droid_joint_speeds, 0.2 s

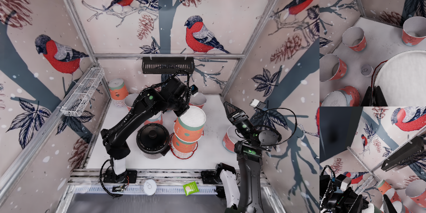R joints -21 32 38 25 -50 72, 220 -253 438, 78 52 34, 59 -43 -69, 27. L joints -57 105 136 -73 -2 9, 252 -71 389, 45 -60 -66, -86 -49 -14, 4. Camera -152 55 849, 66 1 -75, 1 -100 0

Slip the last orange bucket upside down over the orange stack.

[0.00, 0.00, 0.00, 0.00, 0.01, -0.01, 0.71, -0.02, -0.14, -0.35, 0.21, 0.00, -0.02, 0.98]
